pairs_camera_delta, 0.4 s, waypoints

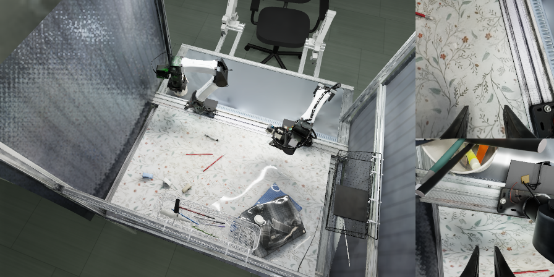R -173 -275 1571, -2 40 92, 98 17 -5, 18. L 359 14 1474, -50 12 86, 48 -79 39, 38. Camera 1448, 0 -45 -89

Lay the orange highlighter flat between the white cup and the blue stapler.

R: position x=-5 y=-116 z=+6 rotation rx=+8.3 ry=+10.0 rz=+25.1 grip=-1 | L: position x=+0 y=+0 z=+0 rotation rx=+0.1 ry=+0.0 rz=+0.1 grip=-1
